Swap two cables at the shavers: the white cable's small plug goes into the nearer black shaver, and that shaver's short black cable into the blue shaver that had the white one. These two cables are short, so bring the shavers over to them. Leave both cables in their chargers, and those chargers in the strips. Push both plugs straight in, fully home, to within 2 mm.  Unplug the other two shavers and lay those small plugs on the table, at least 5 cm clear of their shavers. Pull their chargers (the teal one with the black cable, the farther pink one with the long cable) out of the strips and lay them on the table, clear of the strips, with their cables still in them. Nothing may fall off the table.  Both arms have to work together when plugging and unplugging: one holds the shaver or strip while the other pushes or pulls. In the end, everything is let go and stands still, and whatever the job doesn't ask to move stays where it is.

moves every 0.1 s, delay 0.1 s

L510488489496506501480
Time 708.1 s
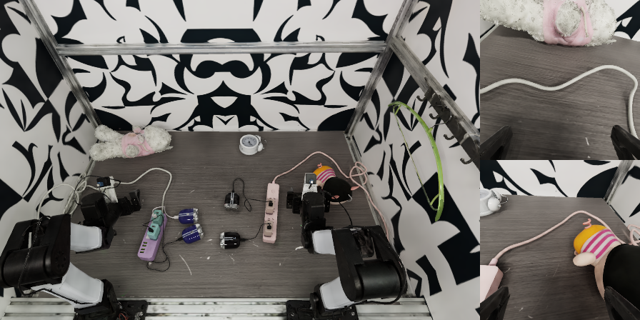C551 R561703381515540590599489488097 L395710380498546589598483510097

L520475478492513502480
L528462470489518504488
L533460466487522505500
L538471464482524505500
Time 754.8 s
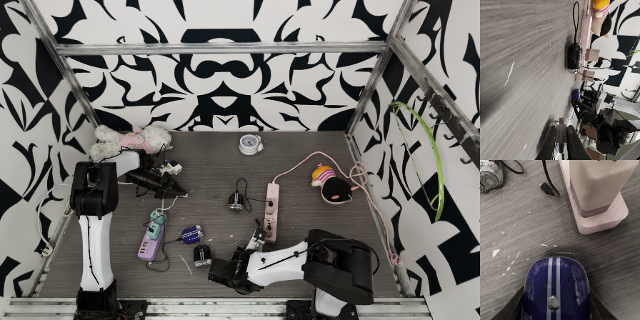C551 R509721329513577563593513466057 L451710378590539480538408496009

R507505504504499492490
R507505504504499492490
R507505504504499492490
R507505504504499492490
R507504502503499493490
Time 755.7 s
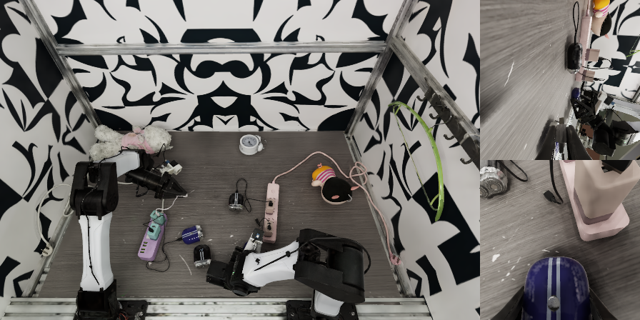C551 R510721331515573566594510467057 L451710378590539480538408496009

R505504498498500497490
R505504498
R505504498
R504504498
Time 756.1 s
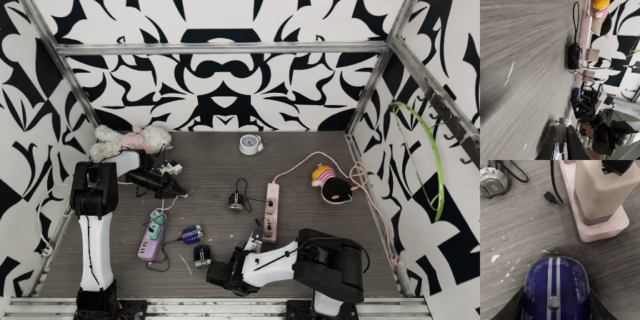C551 R510721331516573567594509468057 L451710378590539480538408496009

R504503497
R504503497
R504503497
R504503497
R504503497
R504501497498500498532
R504499497498500498532
R504498497498500498528
R500500500500500500500
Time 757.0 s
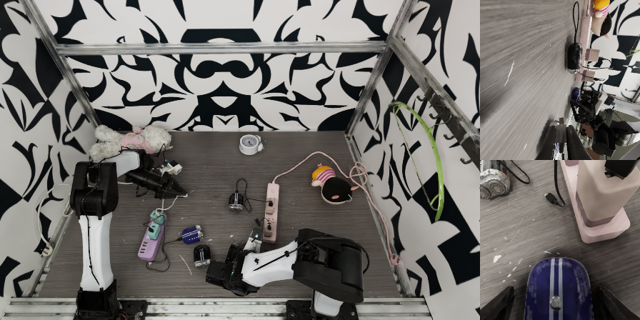C551 R510721331516572567594509468087 L451710378590539480538408496009

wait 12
R499495500
R499490500
R499480501502500508500
R499470501504500515500
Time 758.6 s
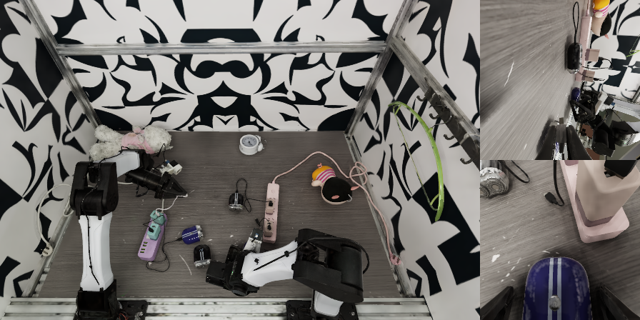C551 R510721331516573566594508468087 L451710378590538480538408496009

R498456502506500519500
R495447503507500520500
R491445504508499519500
R492447502508498517500
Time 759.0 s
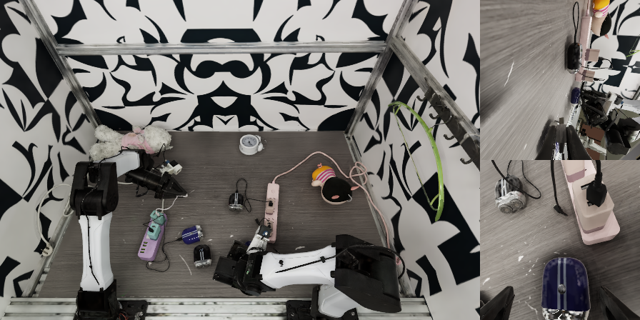C551 R509708330500572569590529469087 L451710378590538480538408496009

R480454500508494508500
R469460498509490501500
R463465498509489496500
R462472500511487493500
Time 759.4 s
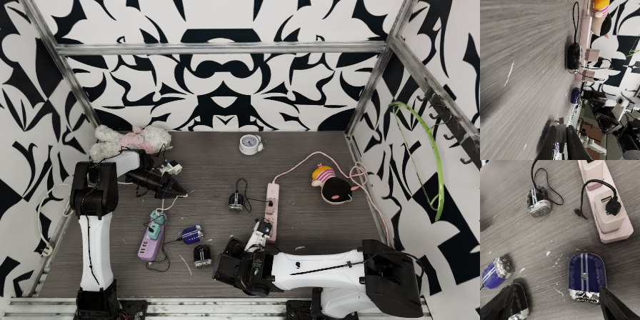C551 R501700328490570571590536477087 L451710378590538480538408496009

R461477501513486492500
R466480501513488493500
R461481501514487495489
R455479501515486496489
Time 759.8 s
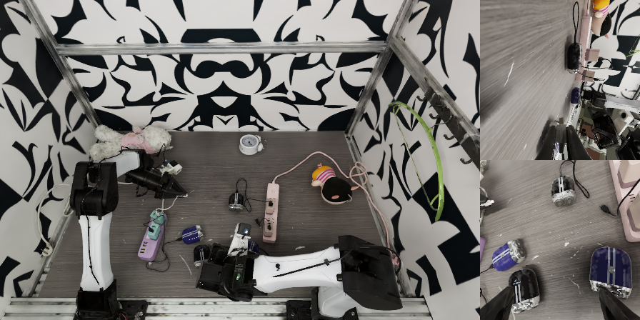C551 R492700326488568572596526491083 L451710378590538480538408496009

R459479502514488498493
R458485502514488499500
R461488503514488500500
R461491502514488500500
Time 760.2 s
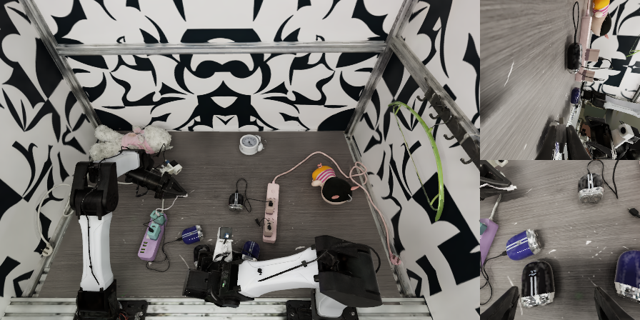C551 R482703325483564575598520505077 L451710378590538480538408496009

R466487502513491501500
R473487503511494502500
R479488504510496501500
R482489505509497501500
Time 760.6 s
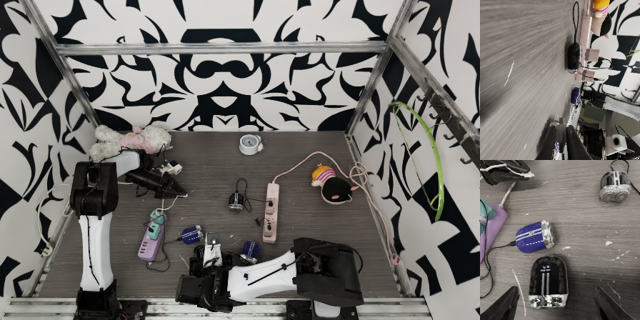C551 R476707324479562576598515515077 L451710378590538480538408496009

R484489504508498501500
R485487504507499502500
R486486503507499503500
R486486503507499503500
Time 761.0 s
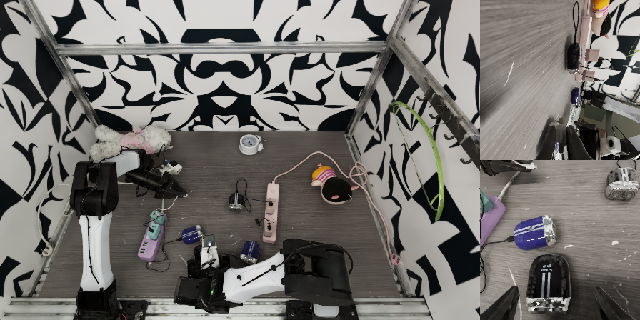C551 R474711324480562576598511517077 L451710378590538480538408496009

R486487503507499502500
R487486504507499502500
R488483504507500503500
R488480504507500504500
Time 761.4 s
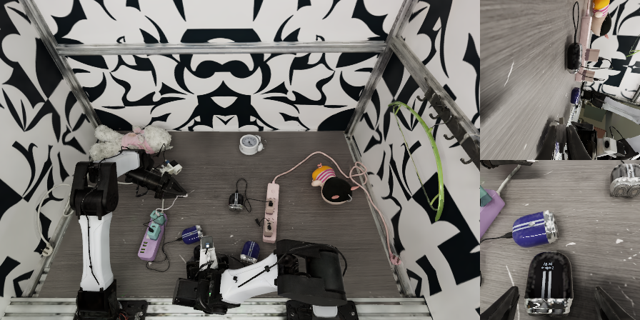C551 R474713324480562576598509518077 L451710378590538480538408496009

R488479504507500504500
R489480504507500504500
R489480504507500504500
R491482503506500504500
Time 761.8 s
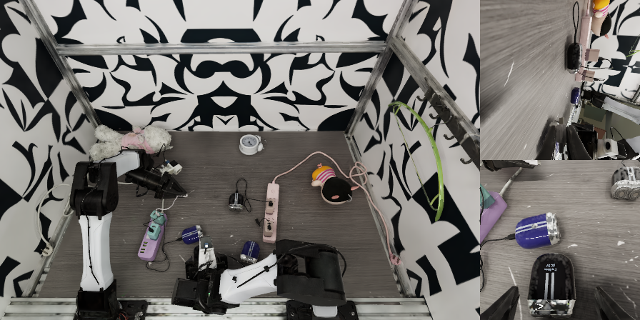C551 R472711325479559578598510518077 L451710378590538480538408496009

R495487502504500502500
R498492502
R499495501
R500497500
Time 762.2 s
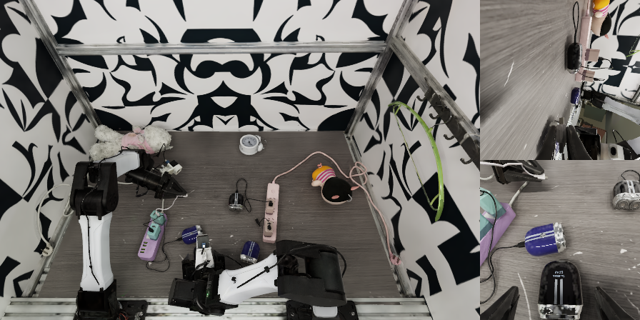C551 R471708325479556580598511519077 L451710378590538480538408496009

R500498500
hold
hold
hold
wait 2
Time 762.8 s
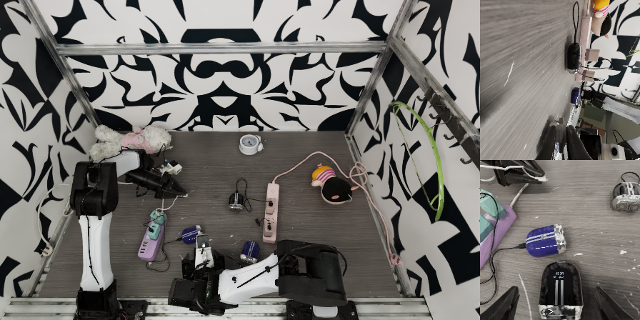C551 R471708325478556580598511519077 L451710378590538480538408496009

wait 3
R500511501499501497500
R499519501499501495500
R499524502499501494500
R501529502499501492500
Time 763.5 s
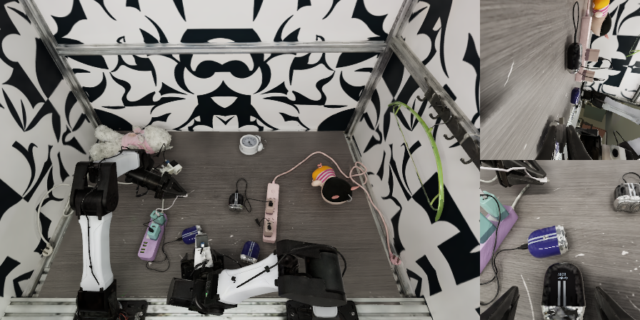C551 R470709325479556580598510519077 L451710378590538480538408496009

R502528502499501492500
R500524501499501494500
R501521501499501495500
R502518501499501495500
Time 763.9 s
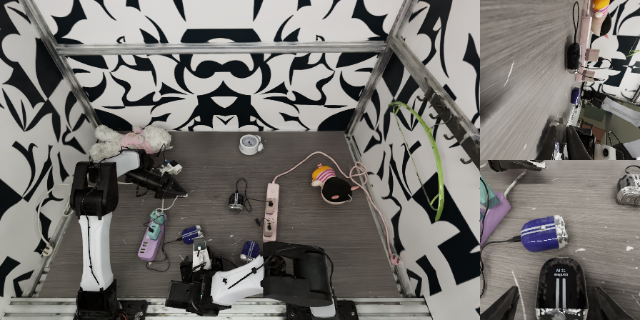C551 R469714325482557580598505519077 L451710378590538480538408496009

R503518501499501495500
R502519501499501495500
R503521501499501495500
R504520501499501495500
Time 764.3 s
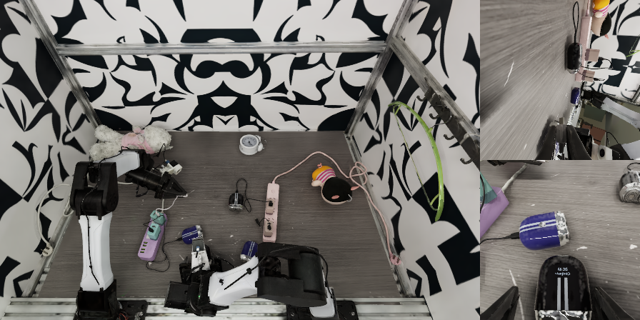C551 R469716325483558580598502519077 L451710378590538480538408496009

R504516501499501496500
R503513501499501497500
R503512501
R503512501
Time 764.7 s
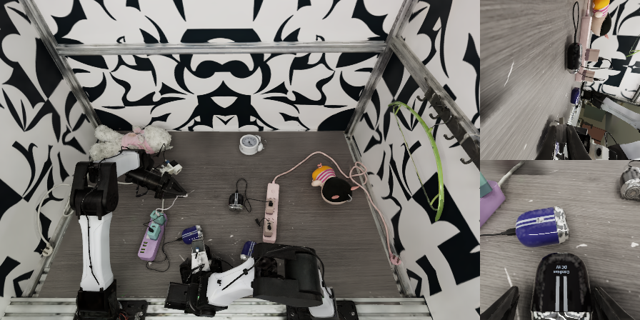C551 R469717325484558580598501519077 L451710378590538480538408496009

R503512501
R503510500
R502506500
R500503500
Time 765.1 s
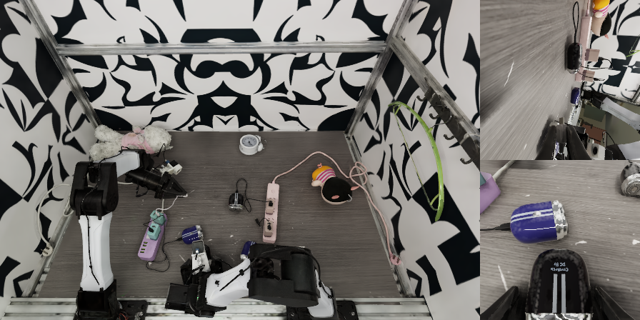C551 R470720325486559580598499518077 L451710378590538480538408496009

hold
hold
hold
hold
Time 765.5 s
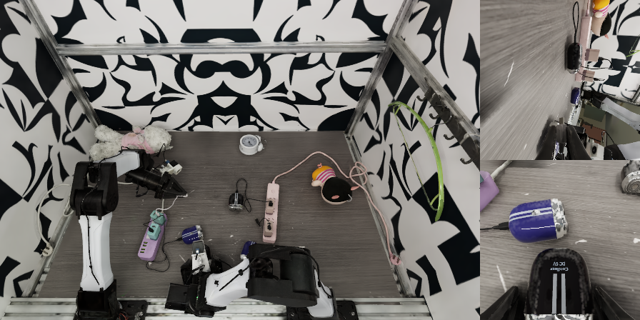C551 R470721325486559579598499518077 L451710378590538480538408496009

hold
R500500500500500500460 L500493497
R500500500500500500460 L501487494501501500493
R500500500500500500460 L501480491502501500493
R500500500500500500460 L502474489503502500493
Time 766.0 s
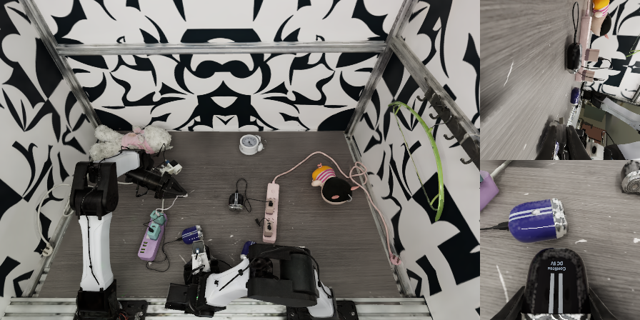C551 R470721325486559579598499518057 L451709378590539480538408495009

R500500500500500500460 L502470487503502500493
R500500500500500500460 L502471487503502500493
L501474485502502500493
L501475485502502500493
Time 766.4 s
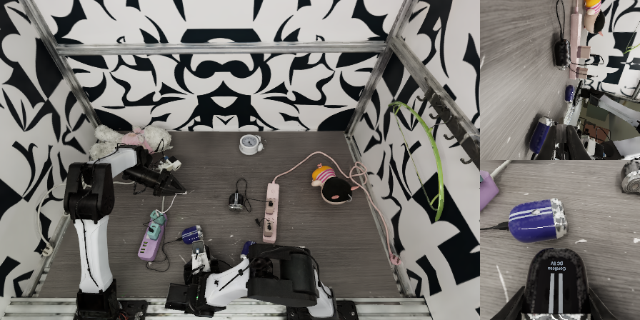C551 R470721325486559579598499518057 L451701376590539481538408491009

R500485500502498503490 L501476485502503500493
R500470500503495506490 L501477486501503501493
R501465500503495507490 L500481487
R499453505505490506490 L500480487501502501493
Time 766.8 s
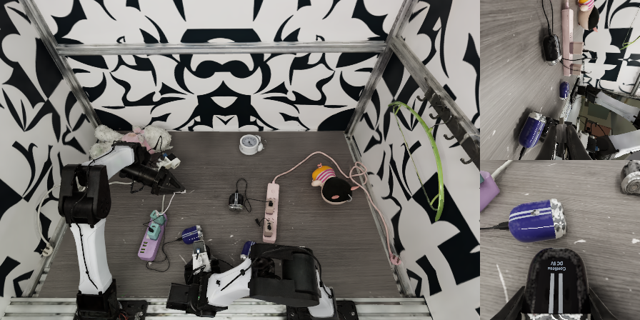C551 R471718325483559579598501520057 L452695373590539480537408489009

R496448511507486505490 L500478487503502501493
R498461510507488502490 L500482489502502501493
R497467513509485497490 L500482486502503501493
R495472514511482493490 L500483484502503501493
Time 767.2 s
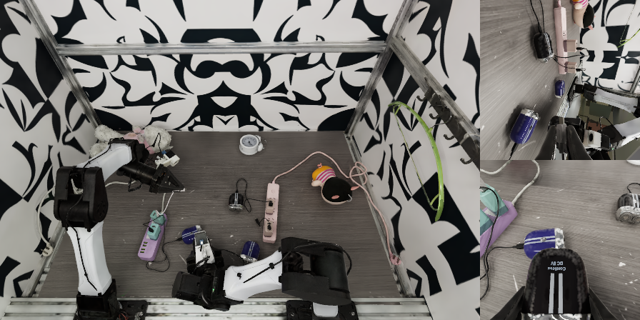C551 R471706329474554580595502530057 L452690372590539480537408487009

R498472518513479491490 L501484479504504501493
R496467521514477492490 L502484475505504501493
R492464520516476494490 L502489472506505501493
R489465518516474494490 L502495472506505502493
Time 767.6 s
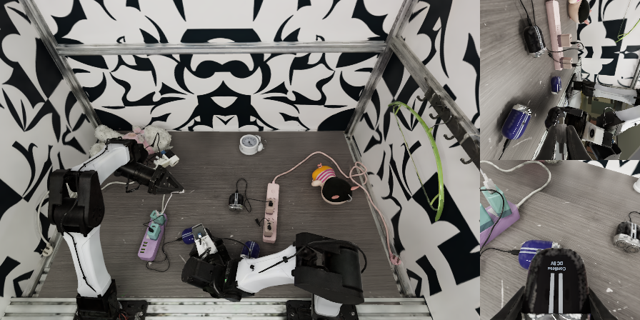C551 R473703335466551579588486546057 L453685366590539479536408482009

R489468517517473495490 L502500473507505502493
R489468517518473496490 L502503474509505502493
R488468516519472498490 L501503483508504502493
R486467515519472500490 L499502492507503502493
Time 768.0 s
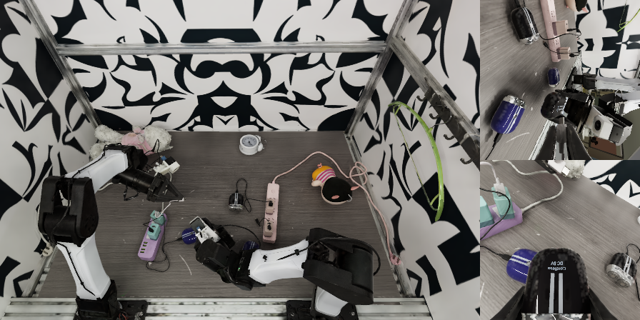C551 R474701342455548576573471562057 L454685358589540477535409478009

R486465514520471501490 L499502498505502502493
R485463513521471503490 L498502498503502502493
R486461512522470504490 L498502497503501502493
R485460511522469505490 L498501497502501502493
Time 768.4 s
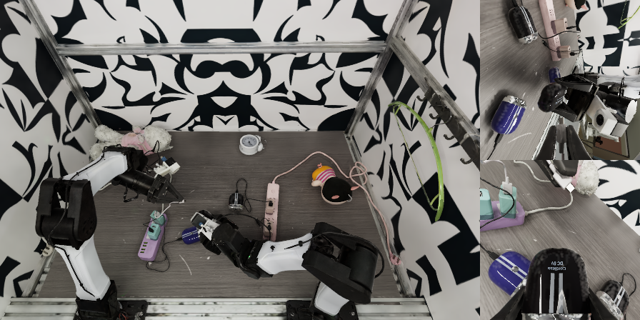C551 R474699349441542569555459572057 L454685358588541478536410475009

R485461510523469505490 L498501497
R486464508523469505490 L499500498
R486470506523469505490
R487474505522468505490
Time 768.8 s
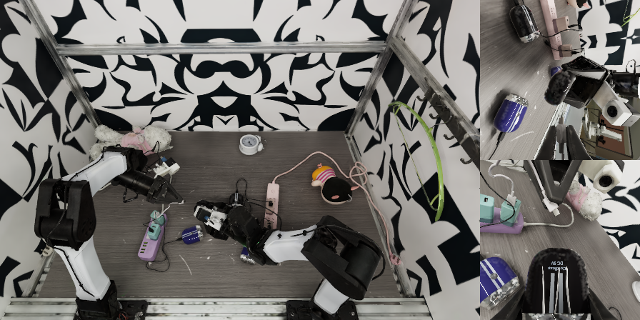C551 R474695356427534559538448577057 L454685357588543478537411474009

R486474506523468506490
R485470507524468508490
R484467506525469509490
R486468502523471509490
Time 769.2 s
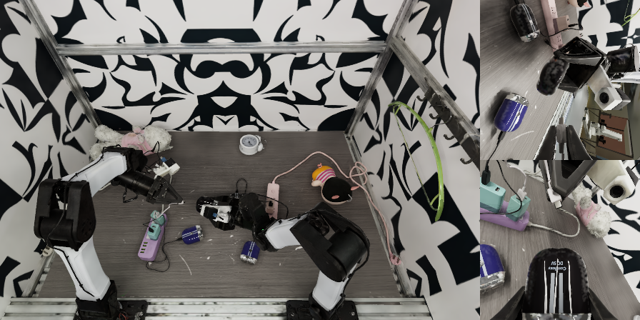C551 R474696362415528544519439577057 L454685357588543478537411474009

R488470498521475509490
R489473494517481508490
R491476495516483507490
R492478497515484507490
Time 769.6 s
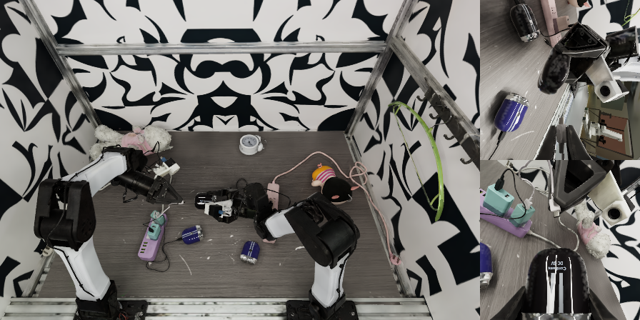C551 R472694363407522531509432573057 L454685357588543478537411474009

R495480502516484507490
R496482503515484507490
R496482499514486506490
R495481495512489505490
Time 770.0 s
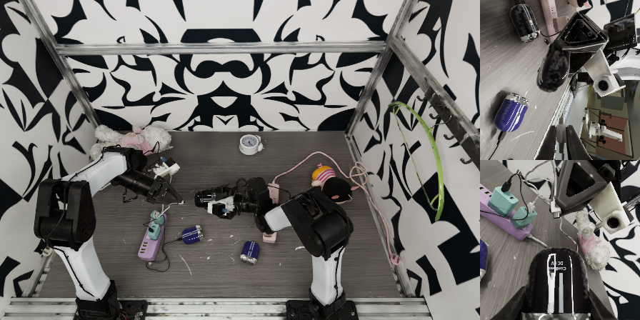C551 R472694366404517522503428569057 L454685357588543478537411473009

R495481492510492505490
R496483493509494504490
R496483495508495504490
R497484495507496504490
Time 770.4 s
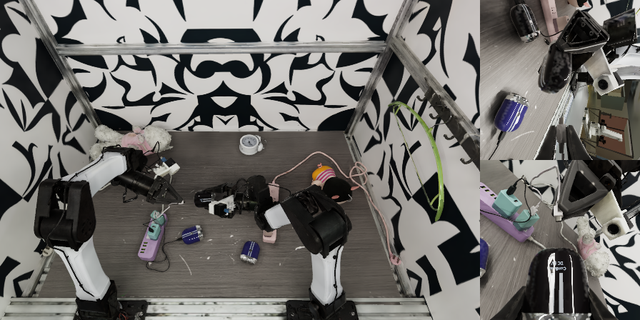C551 R472693365403516519501426567057 L454685357588543478537411473009

R497485496506497504490
R498488498505498503490
R499491499503499502490
R500494500
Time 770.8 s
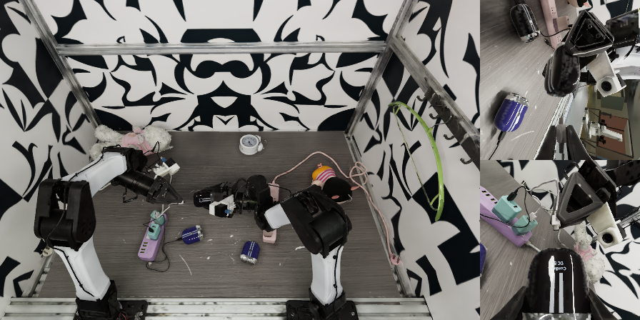C551 R471691364402512517501423563057 L454685357588543478537411473009

R500496500
R500497501
R500497501
R500497501
R500497500
